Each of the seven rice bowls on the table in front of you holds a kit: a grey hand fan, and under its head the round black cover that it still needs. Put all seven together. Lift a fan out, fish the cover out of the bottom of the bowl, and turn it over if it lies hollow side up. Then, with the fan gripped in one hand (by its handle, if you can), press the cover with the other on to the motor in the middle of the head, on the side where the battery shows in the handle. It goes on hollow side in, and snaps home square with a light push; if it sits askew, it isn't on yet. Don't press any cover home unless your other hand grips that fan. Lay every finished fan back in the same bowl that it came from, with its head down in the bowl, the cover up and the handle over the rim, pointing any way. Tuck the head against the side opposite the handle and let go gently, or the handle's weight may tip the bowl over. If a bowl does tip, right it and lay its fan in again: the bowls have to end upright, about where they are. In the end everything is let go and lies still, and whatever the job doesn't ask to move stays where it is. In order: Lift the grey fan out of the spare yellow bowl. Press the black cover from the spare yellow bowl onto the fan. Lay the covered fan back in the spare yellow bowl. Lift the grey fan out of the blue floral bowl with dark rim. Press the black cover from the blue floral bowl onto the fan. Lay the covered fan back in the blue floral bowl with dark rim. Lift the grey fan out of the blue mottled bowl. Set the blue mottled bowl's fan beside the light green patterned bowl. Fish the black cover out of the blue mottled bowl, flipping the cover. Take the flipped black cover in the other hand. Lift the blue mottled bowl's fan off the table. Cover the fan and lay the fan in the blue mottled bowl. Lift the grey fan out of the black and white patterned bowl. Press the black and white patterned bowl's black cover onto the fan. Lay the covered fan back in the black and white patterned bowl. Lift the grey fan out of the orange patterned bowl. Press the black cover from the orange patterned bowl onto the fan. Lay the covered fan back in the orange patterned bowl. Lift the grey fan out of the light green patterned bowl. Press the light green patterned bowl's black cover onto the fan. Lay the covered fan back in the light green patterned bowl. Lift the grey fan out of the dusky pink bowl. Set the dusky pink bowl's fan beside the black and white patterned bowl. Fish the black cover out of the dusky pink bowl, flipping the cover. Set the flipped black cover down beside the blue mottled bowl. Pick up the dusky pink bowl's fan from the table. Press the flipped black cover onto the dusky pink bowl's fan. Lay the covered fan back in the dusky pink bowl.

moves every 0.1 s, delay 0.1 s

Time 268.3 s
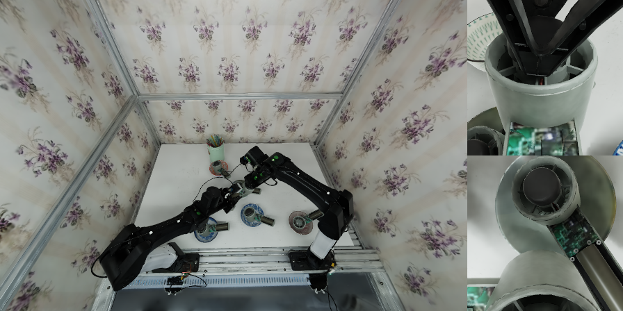C549 R522678357474594522581508559031 L508685348570540559557518420036

R500507499
R500512499
R500517499
R499520499
R499521500 L502496500
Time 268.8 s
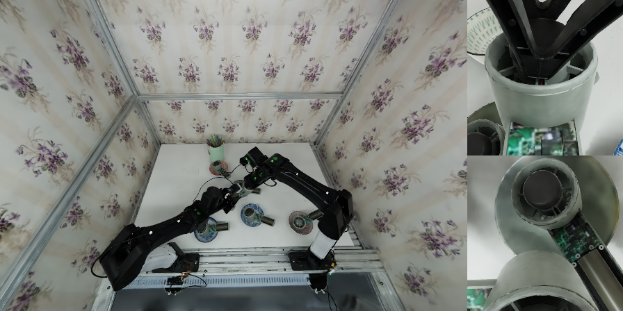C549 R521680357473594522581509559031 L508686348569542559558518420036

R500519501 L502495500501501498490
R501519502 L504492501502502497490
R502515502 L505489501503502496490
R503513502 L505488501504502495490
R504512501500501497490 L506487500504502495490
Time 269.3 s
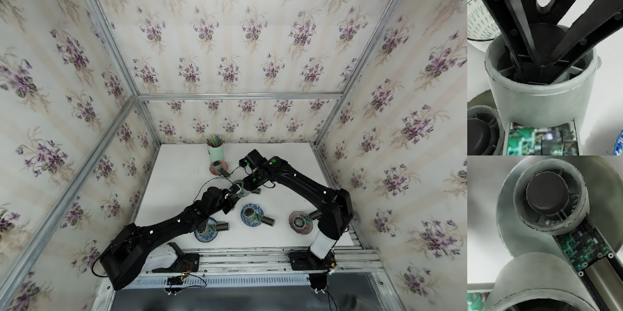C549 R520683357472593522580511559031 L507688348567545559558517420036

R504512501500501497490 L506487500504502495490
R505507501500501497490 L505487500504502495490
R506501500500501497490 L505487500504502495490
R506495499500500497490 L505487500504502495490
R507489498500500497490 L505487500504502495490
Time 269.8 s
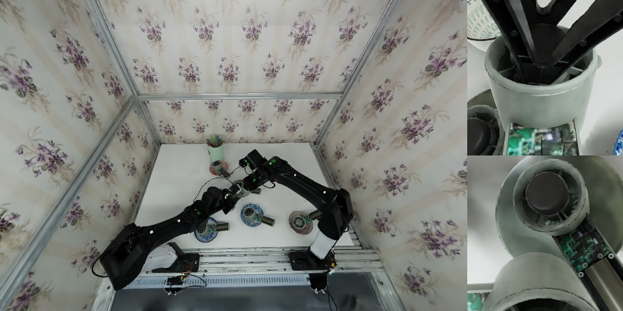C549 R520684357472593522580511558031 L507688348567545559558517420036

R506488498 L505488500504502496490
R505489498 L503491500503501497490
R503493498 L502495500
R502496498 L501497500
R501499498
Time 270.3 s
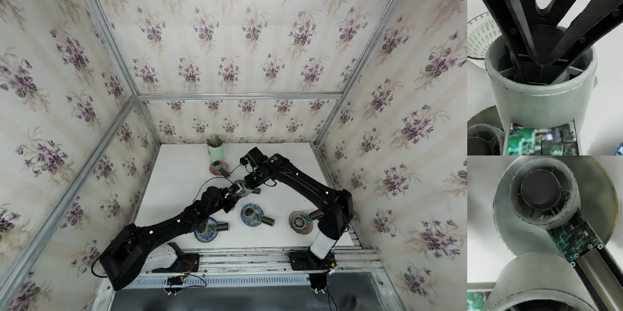C549 R522680357474594523581509558031 L508685348570541559557518420036

R501499498
hold
hold
hold
hold
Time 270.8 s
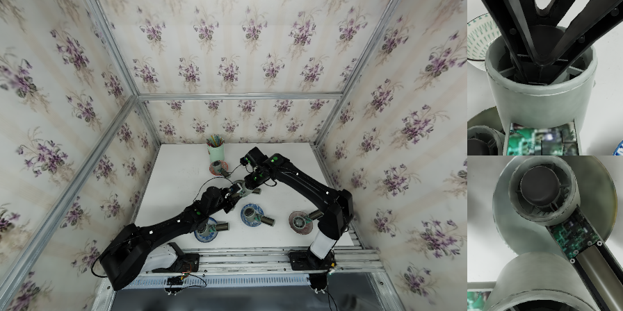C549 R522680357474594522581509558031 L508685348570540559557518420036

R500500500500500500514
R500500500500500500507
R500499500500500500505
L497503502
L497504501
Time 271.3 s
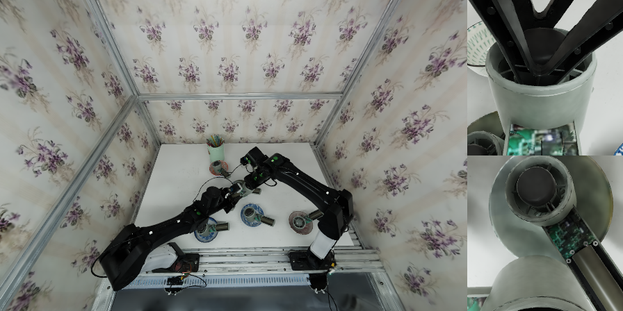C549 R522679357475594523581508558037 L509684348571539559557518420036

L497504501
L497504501
R501491499 L497504501
R503481498 L497504501
R510470494500498499500 L497505501
R516465490499495497500 L496511500497499503490
R518470487498494496500 L495519499494499506490
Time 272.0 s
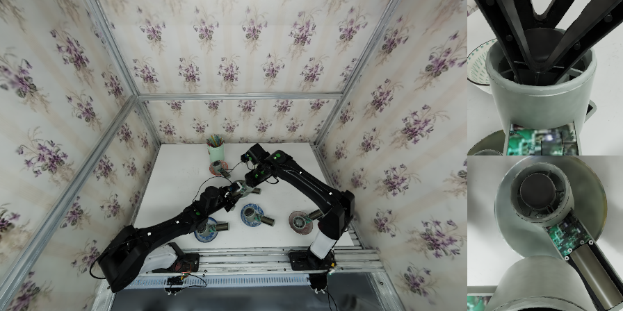C549 R523674358474594524581507558037 L510680349572534560557519420036

R527483481497489492500 L495524499493499507490
R536499474496484488500 L495524498492499507490
R530502477497486490500 L495523498493499507490
R534502474498483490500 L496521498493499506490
R536501474499480490500 L497516498495499505490
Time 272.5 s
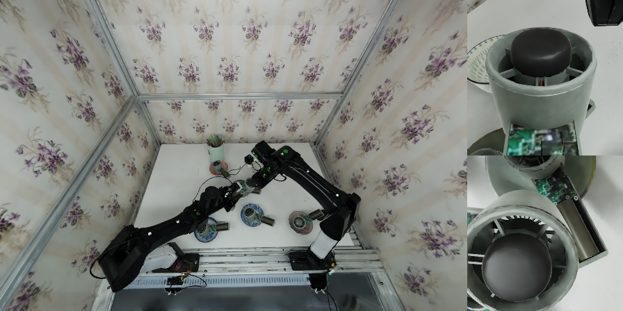C549 R531670353481597517572502569037 L509681348572535560557519420036

R531500478499484492500 L497510499497499503490
R533501477499483491500 L498504500
R535503476500481489500
R530503480500484491500
R533502479500483490540 L504501509499500500490
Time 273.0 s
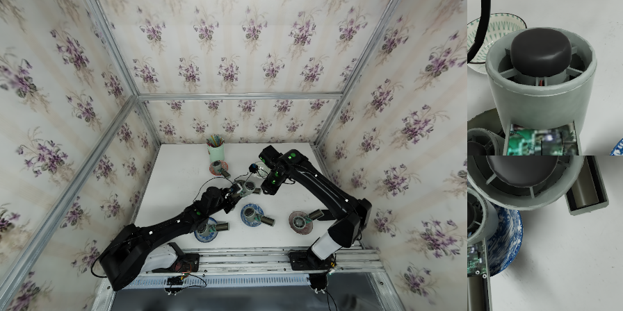C549 R542672345488599511556498583037 L509685348571540558556517419036

R537503478500481489540 L509503517498500500490
R531503481500484490522 L509500517
R530501481500485490500 L513493526499500498490
R529502482500485491500 L518489533499500497490
R533504479499484489500 L523491540498500497490
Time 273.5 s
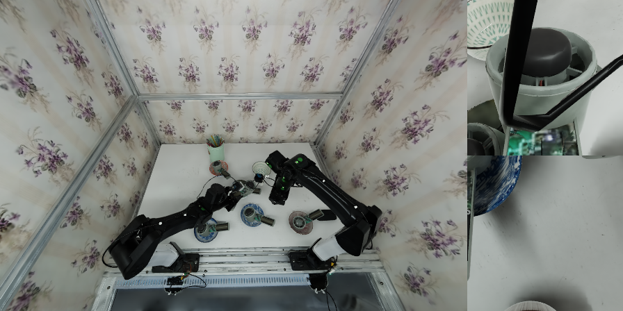C549 R551674340496600509539493592077 L511689353568546557557515419036

R534504478498484489500 L523496541496500498490
R533503479499484489500 L522498539495501498490
R533504479498484489500 L522499539494501498490
R528502482499487491500 L517499529495501498490
R528502482499487491500 L517501528494501498490
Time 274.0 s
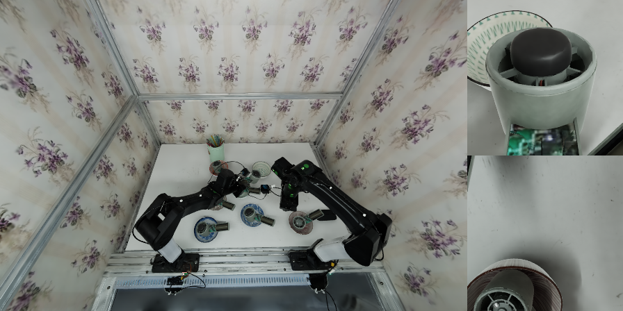C549 R561677334506599508520491597077 L520690370567549556558512420036

R529503481498487491500 L517502529493501498490
R531504480498486490500 L520503535493501499490
R530504480498486490500 L518503535493500499490
R527503481498487490500 L515504529493500499490
R525502483498489491500 L513504523493501499490
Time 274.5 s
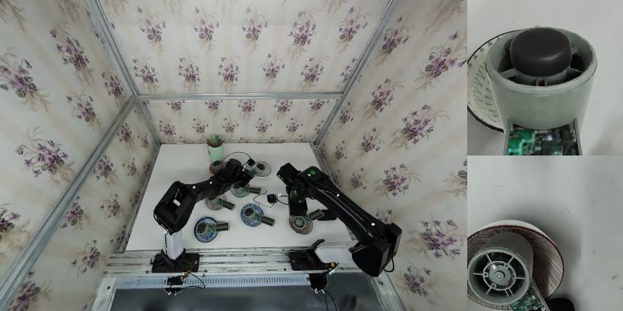C549 R569679329513599509504490599077 L527692383567552553559507419036

R520501487498492493500 L508503515494501499490
R519501488498493494500 L506502513495501499490
R517501488498494494500 L505502512495501499490
R516501487498495494500 L506501513496501499490
R515501488498496495500 L506500512496501499490
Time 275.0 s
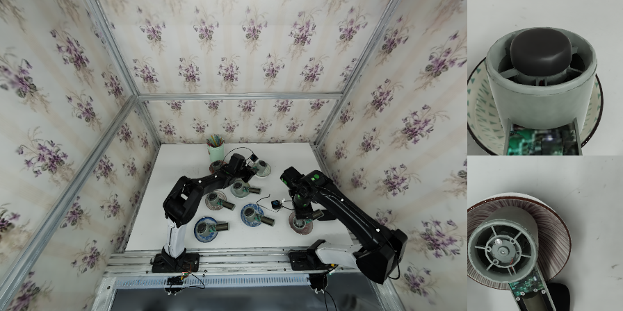C549 R574680327518598510494491599077 L531694389566555551559504419036

R514501488498496495500 L505500510497501499490
R513500489498497496500 L503499506497501498490
R512500489498497496500 L503500506497500498490
R513500489498497496500 L503500508497500498490
R513501488498497495500 L504499510497500498490
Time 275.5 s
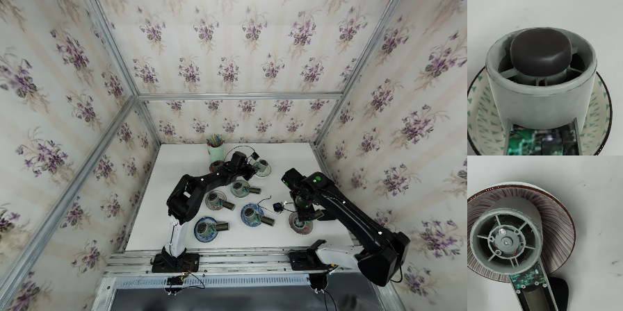C549 R576680326519598511489491599077 L532695392566557549559502419036

R512500489499498496500 L502498508
R510500490499499496500 L501498505
R509500491498500497500 L500498503
R509500491498500497500 L501497503
R509500491498500497500 L501497503
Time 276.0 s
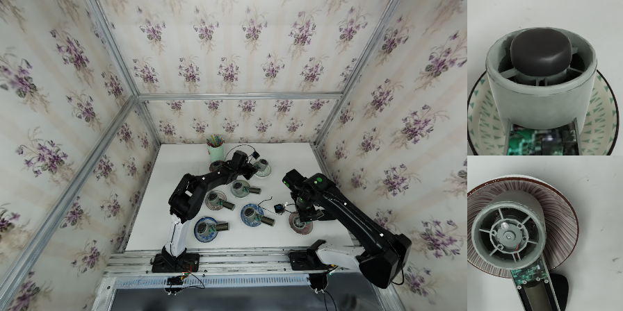C549 R577681325520597511488491599077 L533696393565557549559501419036

R507500492498500497500 L501497503
R505499495 L500497503
R503500497 L500499502
hold
hold
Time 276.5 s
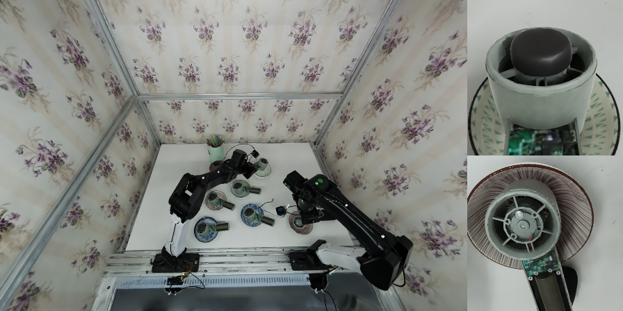C549 R579681323523597509487493599077 L533695394567557548559500419036

hold
hold
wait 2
R500504500500497500500 L502505501
R500508499499494500500 L503512502502500499490
R499516498498488499500 L505520503
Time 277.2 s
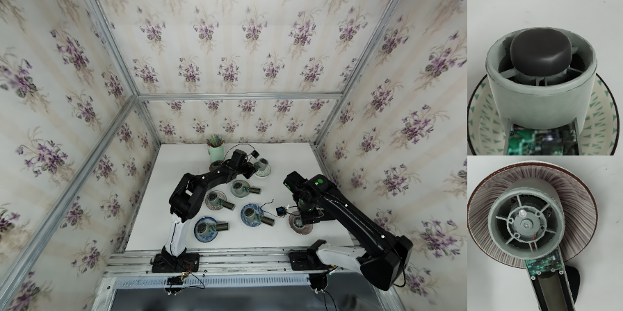C549 R579681322524597509487495599077 L533696394567557548559499419036

R498521500497482499500 L507525504503501498490
R497526500497477498500 L507525503503501498490
R495528501497474498500 L506524502503500499490
R495528502497474499500 L506517500
R495527504498475499500 L505510499503500499490
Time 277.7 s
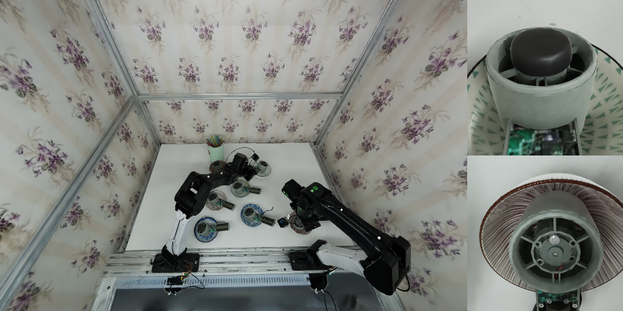C549 R581691319526596506466503594077 L535705396567556548559499419036

R496527506499478500500 L504505499503500499490
R496525506500481500500 L502504499
R496522507500485501500 L501505498
R496517509501489501500 L501505497
R497514509502493502500 L501505497
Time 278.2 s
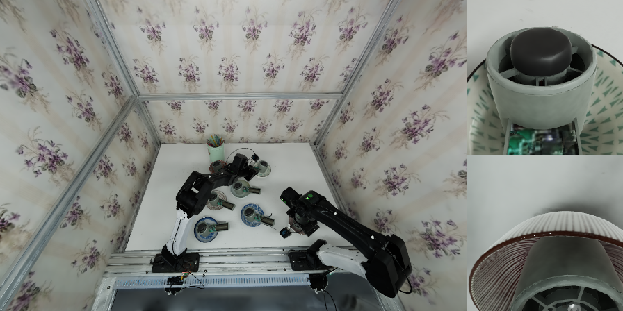C549 R582702318527596507447509584077 L535705397568555549559500419036

R498512508502496501500 L501505497
R499511507502497501500 L500505498
R499509506 L500504498
R499509506 L500502499
R500509506
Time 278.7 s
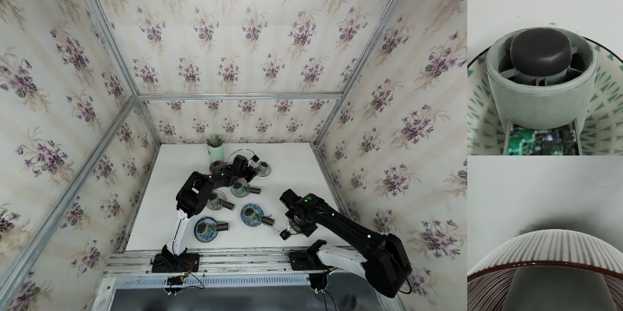C549 R582706319526596509443508582077 L535707396568555549559500419036

R500508506
R499505505
R498503505
R498502504
R499502503
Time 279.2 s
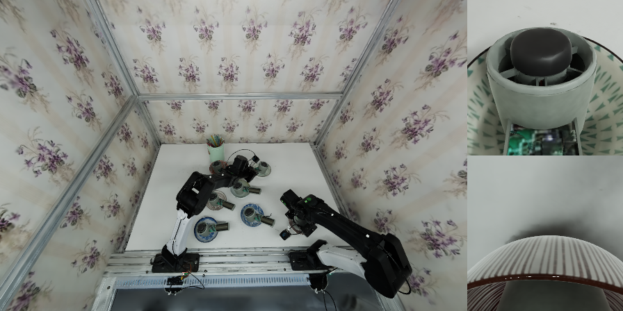C549 R582708320525596510442506582077 L536707397568554550559501419036

R499502502
R499502502
R499501502
hold
hold
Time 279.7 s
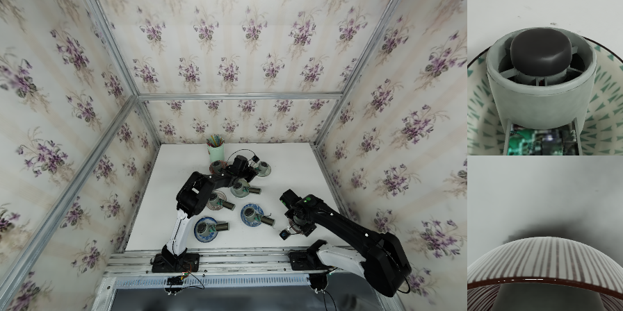C549 R582709320525596510442506581077 L536707397568554550559501419036

hold
hold
R500500500500500500460 L500500500500500500515
R500500500500500500460 L500500500500500500515
R500500500500500500460 L500500500500500500514
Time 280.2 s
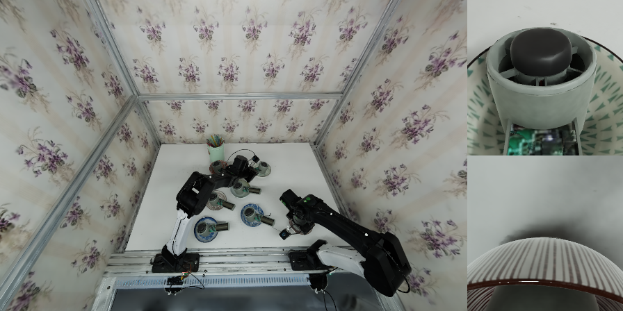C549 R582709321525596511442506581059 L536706397568554550559501419042

R500500500500500500460 L499502499
R500500500500500500460 L498504498
L498503498
L499503498
L499503498
R503490501 L496494496
R506481502 L493485494
R507459503 L487465489
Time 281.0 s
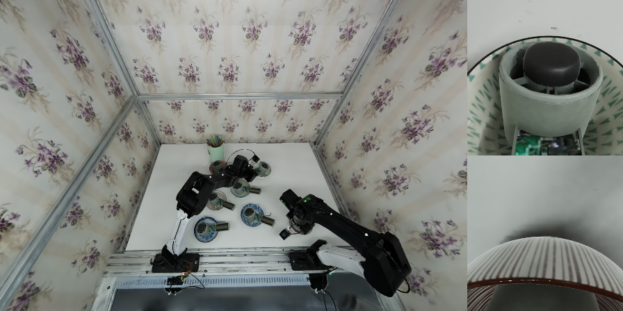C549 R582708321525596510442507581059 L536706397568554550559501419049

R506440504501501501490 L483443484
R500446503502505502490 L483434480503500499500
R497462499502509502490 L483437479505500499500
R495477495500513502490 L482453477504499501500
R495485495500512502490 L485476482502499503500
